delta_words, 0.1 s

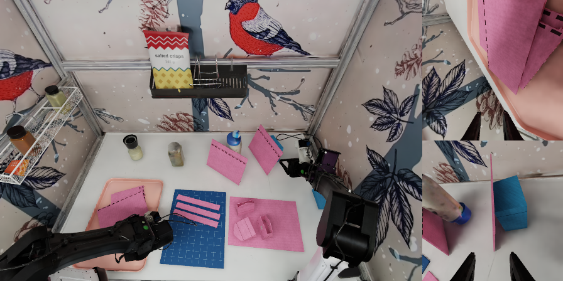R 298 740 545, -45 49 75, 89 33 31, 41. L -332 765 288, -64 54 55, 25 82 -52, 26. Camera 875, -1 74 67, 100 2 0

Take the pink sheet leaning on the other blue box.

R left 12 down 17 away 31 tipaway 2 ccw 1 open 1 L right 0 tipaway 0 open 1
